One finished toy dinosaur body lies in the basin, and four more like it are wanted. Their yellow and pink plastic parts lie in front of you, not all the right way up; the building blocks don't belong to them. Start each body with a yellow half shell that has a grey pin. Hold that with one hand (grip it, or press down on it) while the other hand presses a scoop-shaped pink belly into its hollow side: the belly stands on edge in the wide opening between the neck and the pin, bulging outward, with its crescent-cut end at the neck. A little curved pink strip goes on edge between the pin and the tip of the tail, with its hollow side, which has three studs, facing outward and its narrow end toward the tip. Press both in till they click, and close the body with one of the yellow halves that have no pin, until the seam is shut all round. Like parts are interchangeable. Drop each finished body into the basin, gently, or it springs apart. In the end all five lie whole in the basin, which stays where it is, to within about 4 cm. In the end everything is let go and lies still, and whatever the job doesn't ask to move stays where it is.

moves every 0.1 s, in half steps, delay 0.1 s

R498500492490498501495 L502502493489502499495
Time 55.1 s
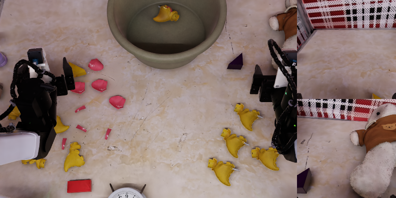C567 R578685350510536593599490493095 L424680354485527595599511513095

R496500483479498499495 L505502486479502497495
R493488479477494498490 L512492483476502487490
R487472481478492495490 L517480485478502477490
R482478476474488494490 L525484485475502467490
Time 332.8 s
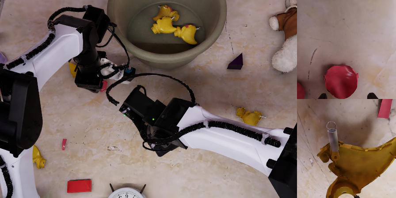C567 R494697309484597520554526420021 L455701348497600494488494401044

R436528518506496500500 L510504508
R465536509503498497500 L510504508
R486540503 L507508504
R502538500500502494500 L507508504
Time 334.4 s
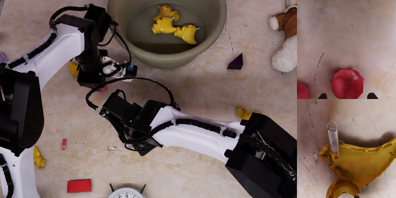C567 R485705311485597521557525422021 L456701349498600496489496401044

hold
hold
R502502500500502500516 L500508500500502500510
R502502500500502500516 L502516500500502500510
R522478488495488489510 L502520500500502500506
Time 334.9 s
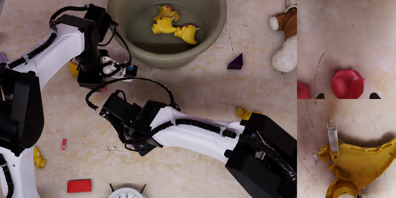C567 R485706311486597521557525422031 L456702349498600496489496401051

R537454476491476480500 L500522498
R550436479492446475500 L499522494
R551422489494422477500 L498520490
R561420495495406481500 L497520488
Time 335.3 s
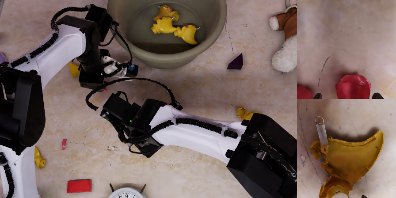C567 R490704308494599516569516430036 L456703350499600497489497401054

R566424500494400483500 L497520488
R574436498492396485500 L497522488
R579452493490392486500 L497522488
R581466488486392487500 L497520488
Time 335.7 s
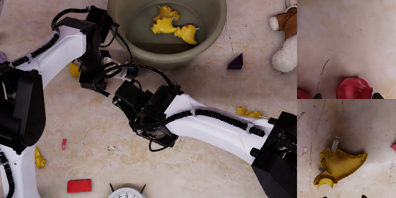C567 R500697310498599511594506467036 L457704351499600498489497401054

R578470491485392489500 L497518486
R567474504489394497500 L497514486
R557478514492396502500 L497512486
R553496524492412502500 L497510488
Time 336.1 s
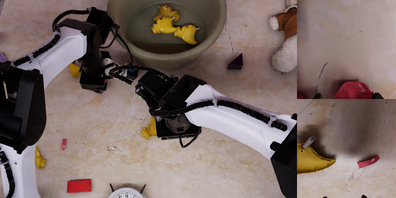C567 R512696311502600504599497514036 L457705350499600497489497401054

R549514529490426502500 L497510488
R530518521492450502500 L497510488
R512520516493468504500 L496506493
R499514504493480504500
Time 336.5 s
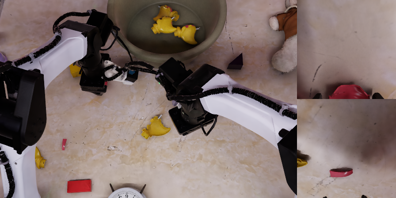C567 R520698316504600501590496543036 L456707349498600496489496401054

R494504500495488505500
R491496498496492507500
R492494500498496507500
R492492500498496507500
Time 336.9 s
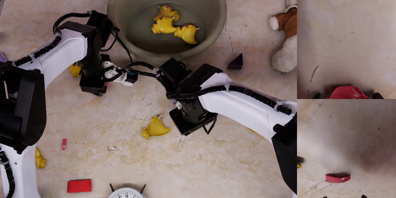C567 R521700316505600500587496548036 L456707349498600496489496401054

R492494500498498507500
R494494500498498507500
R494494500498498507500
R496494501
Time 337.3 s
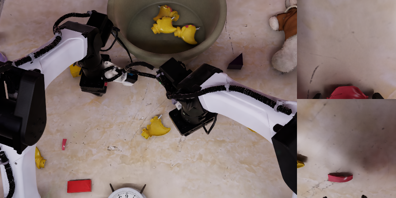C567 R520701316503600499587498550036 L456707349498600496488496401054

R499494502
R499494504
R499494504
R499494502
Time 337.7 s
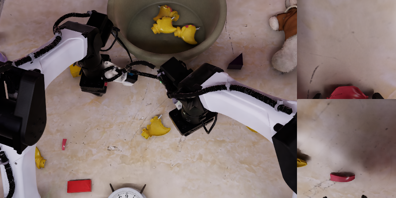C567 R520700315502600498586500550036 L456707349498600496488496401054

R499494502
R499494502
R499494502
R499494502
R499494502
R499494502
R499494502
R499496502
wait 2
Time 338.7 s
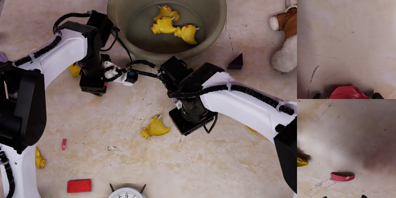C567 R520700316501600499586500550036 L456707349498600496488496401054

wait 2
R497512505500502498507 L500498500500500500495
R492526508500502498507 L500498500500500500495
R491534506 L500498500500500500490
R495544503 L500498500500500500490
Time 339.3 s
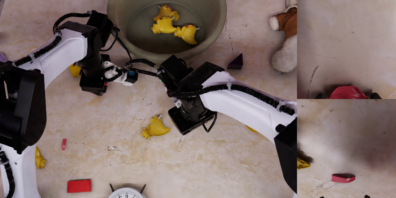C567 R519699317500600500586500550042 L456707349498600496488496401048

R500546498 L500498500500500500490
R502546493495502495500 L500498500500500500490
R506544490495502495500 L500498500500500500492
R509546485494502493500 L500500500500500500494
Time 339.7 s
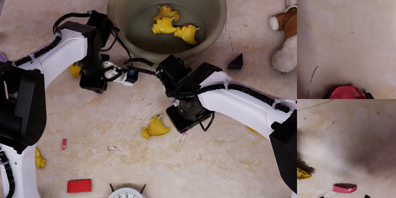C567 R517701319498600502586500550042 L456707349498600496488496401036

R511548485492500492500 L500498500500500500495
R511548485492500492500 L500498500500500500495
R511548485492500492500 L500498500500500500505
R511544485492500492500 L500498500
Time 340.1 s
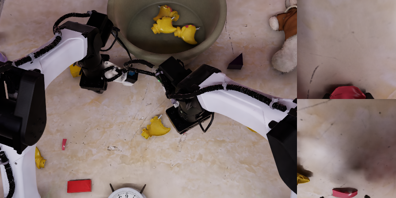C567 R517703319498600502587500550042 L456707349498600496488496401036

R511540485492500492500
R513538484492500492500
R512536483492500492500
R512536483492500492500
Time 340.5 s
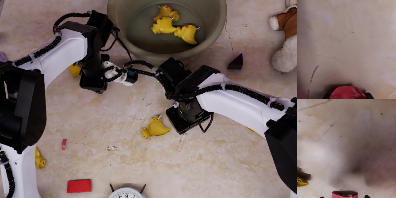C567 R517704319499600502587500550042 L456707349498600496488496401036

R511530485492500494500
R508518492
R503506497
hold
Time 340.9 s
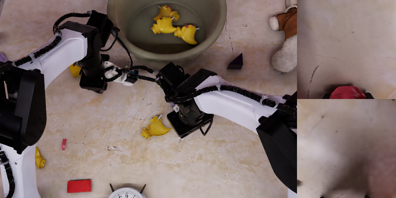C567 R519708317501600498587500550042 L456707349498600496488496401036

R500502500
R500504500
hold
L501500504
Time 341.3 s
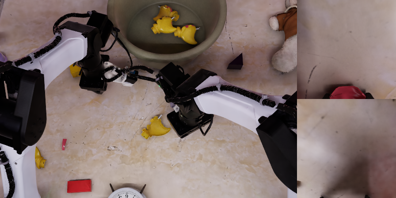C567 R519709317501600498587500550042 L456707348498600495488495401036

L501500504
L503500503
R502504500 L503500503
R501504498 L501500504
R501504498 L501500504
R501504498 L501500504
R501504498 L501500504
R501504498 L501500504
R501504498 L501500504
R501504498 L503500503
R501504498
R501504498500502498495
R501504498500502498495
R501504498500500498490
R504504499500500498490
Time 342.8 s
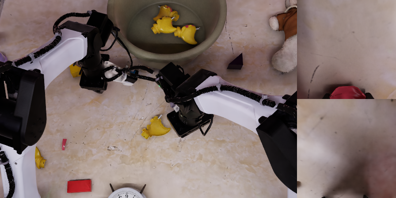C567 R519709317501600499587500549037 L456707349498600496488496401036

R504504499500500500490
R502504500500500500492
R503504497500500498495
R503504497500500498495
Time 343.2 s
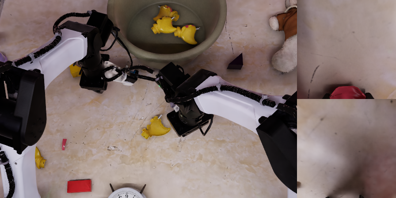C567 R519709317501600499587500549031 L456707349498600496488496401036

R503504497498500499505
R503504497
R503504497
R501504498
R501504498
R501504498
R501504498
hold
R504472516522504497500
R506442533546508495500
R518424531567514496500
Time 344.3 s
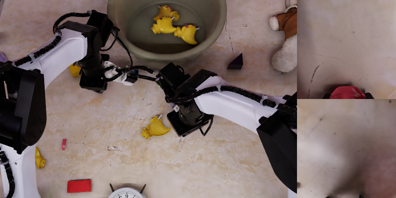C567 R519708317502600502587497549031 L456707349498600496488496401036

R517406527582518500500
R517404525588524507500
R517412527590528512500
R522426530585530518500
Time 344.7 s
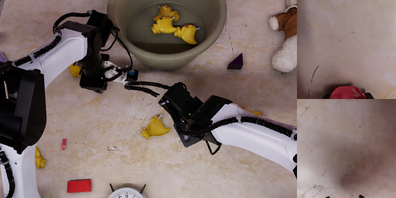C567 R524700315507594533589480540031 L456707349498600496488496401036

R524434529582532523500
R520436530577532528500
R514438532574530531500
R510440532568530534500
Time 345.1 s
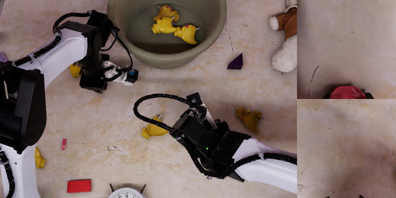C567 R531698313508580560594473523031 L456707349498600496488496401036

R510442531567528535500
R507444527561526536500
R506446525558524535500
R504448526554524536500
